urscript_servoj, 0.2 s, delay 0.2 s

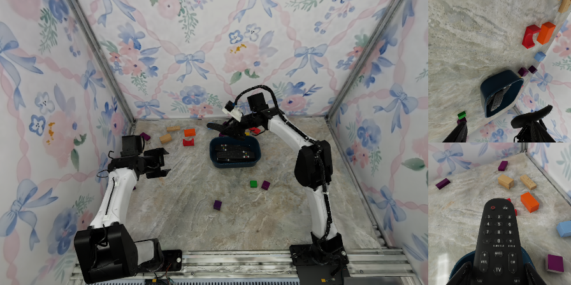R joints 21 131 121 -37 -47 -28, 490 13 183, 17 85 -51, 94 -29 -18, 45. L joints 7 74 59 -41 28 -91, 331 263 178, 53 -41 -74, 83 9 55, 62. Camera -118 68 882, 61 0 -80, -3 -100 -2
servoj([0.3705, 2.2936, 2.1101, -0.6445, -0.8169, -0.4873]) # right
rq_move(136) # right
servoj([0.1188, 1.2914, 1.0275, -0.7213, 0.4926, -1.5864]) # left
rq_move(91) # left

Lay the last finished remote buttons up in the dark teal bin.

servoj([0.3255, 2.4522, 2.3091, -0.9810, -0.8263, -0.9984]) # right
rq_move(255) # right
rq_move(90) # left
